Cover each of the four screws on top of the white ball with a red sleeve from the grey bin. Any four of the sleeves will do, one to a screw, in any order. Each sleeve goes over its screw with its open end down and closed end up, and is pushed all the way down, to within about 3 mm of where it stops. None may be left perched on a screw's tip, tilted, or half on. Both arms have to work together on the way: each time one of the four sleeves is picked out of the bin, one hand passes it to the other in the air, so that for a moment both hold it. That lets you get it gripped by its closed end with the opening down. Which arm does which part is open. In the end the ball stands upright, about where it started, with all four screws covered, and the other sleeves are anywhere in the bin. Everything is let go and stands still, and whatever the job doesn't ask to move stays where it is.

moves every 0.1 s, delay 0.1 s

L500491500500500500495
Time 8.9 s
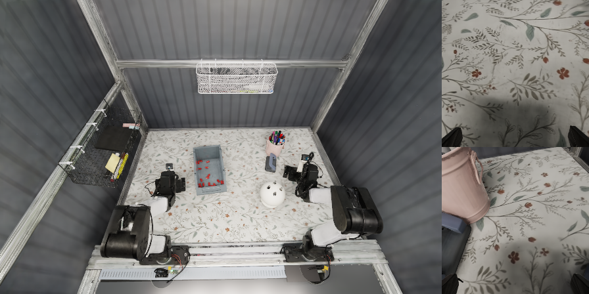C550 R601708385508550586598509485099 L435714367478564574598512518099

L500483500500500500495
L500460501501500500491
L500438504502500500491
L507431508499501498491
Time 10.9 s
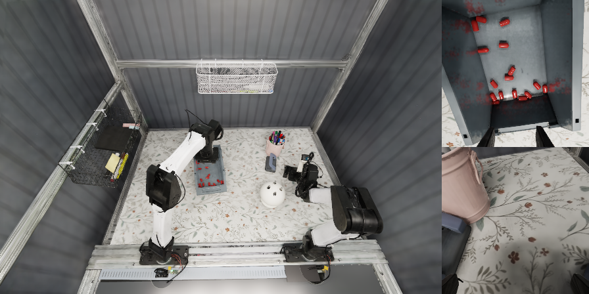C550 R601708385508550586598509485099 L485686376498599512600502500038

L497500495497498501495
L498500496
L498501498
L499502499
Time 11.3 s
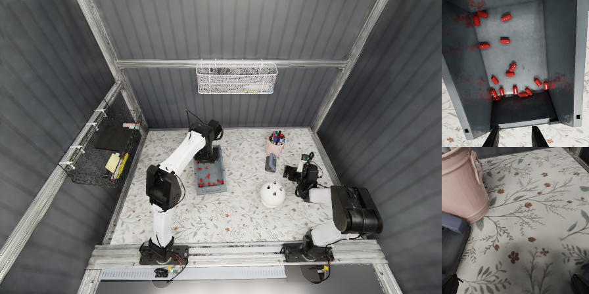C550 R601708385508550586598509485099 L484686374497599511600502502033

hold
hold
hold
hold
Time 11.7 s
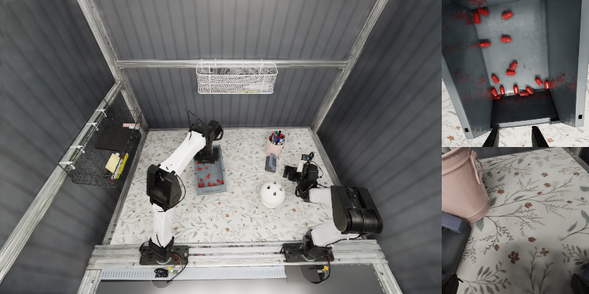C550 R601708385508550586598509485099 L484686374497600509600503502033

hold
L499507501501500501495
L499514502501500502495
L497529502502499504500
L496539504503499505500
L496538506505499505500
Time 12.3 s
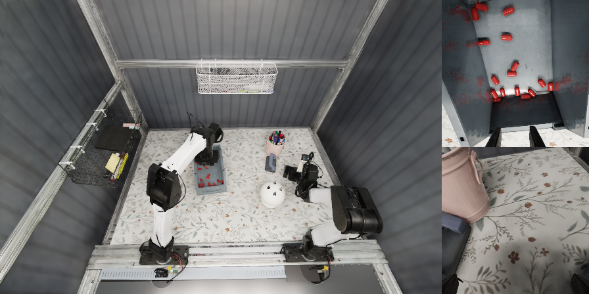C550 R601708385508550586598509485099 L483692374495600507600505503028

L498534510508499505500
L499531512509499504500
L499529512509499504500
L500522510508500504500
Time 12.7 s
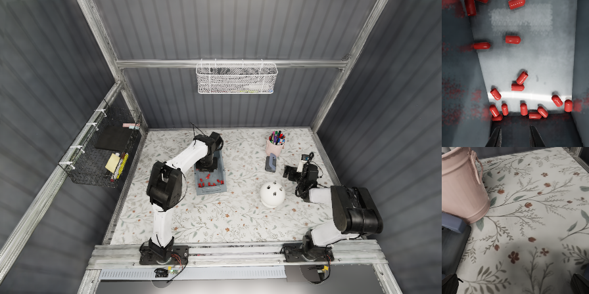C550 R601708385508550586598509485099 L482705374491599508599509505028

L501519508506501503500
L501518506505501503500
L500519504503501503500
L499518502502501503500
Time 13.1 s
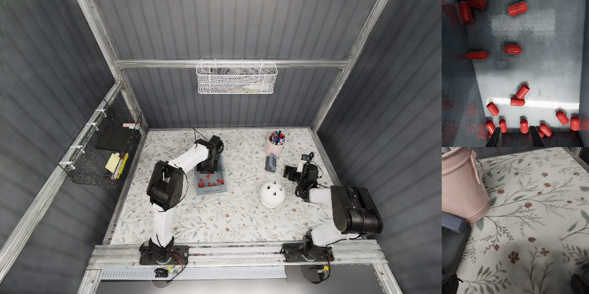C550 R601708385508550586598509485099 L482710376490599512599510506028

L499516501502501503500
L499513500502501503500
L499513500502501503500
L499513500502501503500
